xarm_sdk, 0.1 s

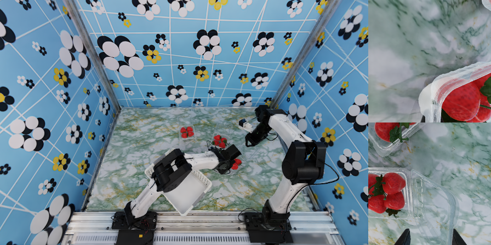R 355 -287 124, 3 12 -99, 58 -81 -8, 40. L 270 -165 26, 28 -39 -88, 51 -71 48, 7. Camera -117 71 885, 63 1 -77, 0 -100 -1
right.set_servo_cartesian([355.3, -287.0, 124.3, -175.4, -5.3, 34.8])
right.set_gripper_position(364)
left.set_servo_cartesian([270.0, -165.1, 26.3, 151.1, 0.1, 35.6])
left.set_gripper_position(60)

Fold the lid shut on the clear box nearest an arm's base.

right.set_servo_cartesian([326.2, -253.7, 133.3, -163.8, -9.7, 34.9])
right.set_gripper_position(367)
left.set_gripper_position(13)
